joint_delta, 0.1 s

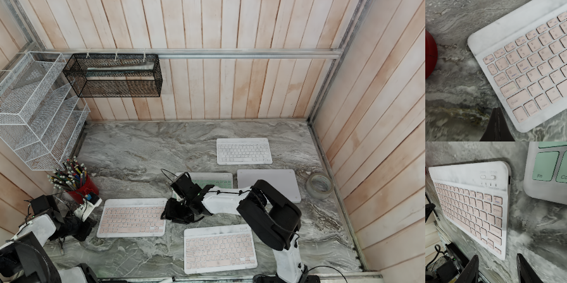R joints 51 112 64 -9 -24 58, 228 91 43, -1 64 -77, 0 -77 -64, 42. L joints 34 74 29 -31 26 61, 220 363 32, 41 -25 -88, -50 -87 1, 0. Camera -119 -60 908, 63 -2 -78, -2 -100 0

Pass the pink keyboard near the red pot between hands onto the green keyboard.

R501502499499499500501 L502502501505500500500
